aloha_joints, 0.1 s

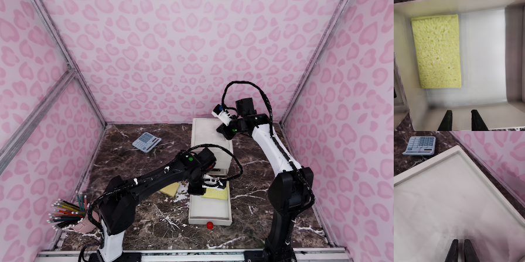R joints 13 113 112 -49 -25 -32, 489 -126 238, 46 55 -70, 79 -61 3, 8. L joints -50 113 96 -62 9 49, 253 -39 110, 0 -23 -97, -99 17 -4, 20. Camera -78 -12 896, 65 -1 -76, -1 -100 0
[-0.877, 1.972, 1.683, -1.076, 0.149, 0.853, 0.22, 0.219, 1.970, 1.950, -0.862, -0.440, -0.553, 0.09]

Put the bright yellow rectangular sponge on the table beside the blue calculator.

[-0.949, 2.040, 1.787, -1.036, 0.104, 0.706, 0.09, 0.215, 1.992, 1.934, -0.916, -0.408, -0.548, 0.08]
